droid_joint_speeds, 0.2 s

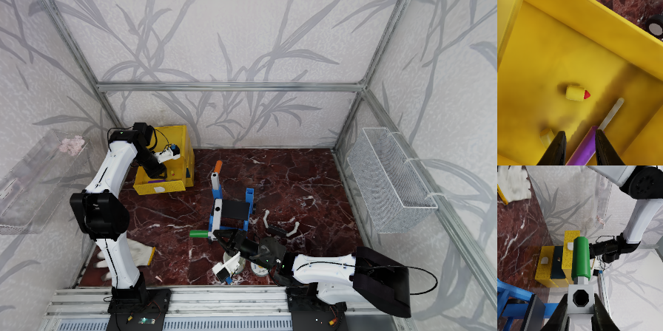R joints 67 69 17 51 2 -89, 152 29 224, 43 90 1, 1 -2 100, 22. L joints 0 115 116 -80 9 52, 422 279 193, 17 -16 -97, -80 -60 -5, 29. Camera -119 -61 903, 63 -1 -77, -1 -100 1

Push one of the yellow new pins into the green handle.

[0.02, 0.03, 0.01, -0.01, 0.03, 0.00, 0.87, -0.11, -0.05, -0.07, 0.13, -0.19, -0.78, 0.68]
